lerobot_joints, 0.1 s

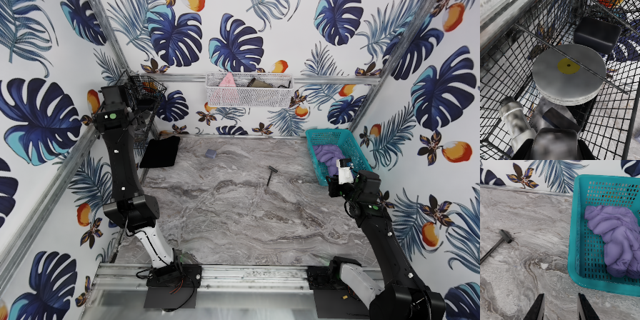R joints -8 55 40 -16 -15 -10, 330 -311 204, 86 12 -50, 15 -99 1, 28. L joints 18 108 134 -65 -8 -6, 451 478 375, 68 38 -63, 48 -88 -1, 33. Camera -125 63 881, 63 0 -78, 1 -100 1
{"right_j1.pos": -8.5, "right_j2.pos": 55.4, "right_j3.pos": 40.5, "right_j4.pos": -15.6, "right_j5.pos": -14.7, "right_j6.pos": -9.6, "right_grip.pos": 30, "left_j1.pos": 18.3, "left_j2.pos": 108.2, "left_j3.pos": 134.3, "left_j4.pos": -65.3, "left_j5.pos": -8.0, "left_j6.pos": -6.3, "left_grip.pos": 36}

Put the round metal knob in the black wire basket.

{"right_j1.pos": -8.5, "right_j2.pos": 55.4, "right_j3.pos": 40.5, "right_j4.pos": -15.6, "right_j5.pos": -14.7, "right_j6.pos": -9.6, "right_grip.pos": 30, "left_j1.pos": 17.9, "left_j2.pos": 107.9, "left_j3.pos": 134.7, "left_j4.pos": -63.0, "left_j5.pos": -7.5, "left_j6.pos": -6.0, "left_grip.pos": 0}
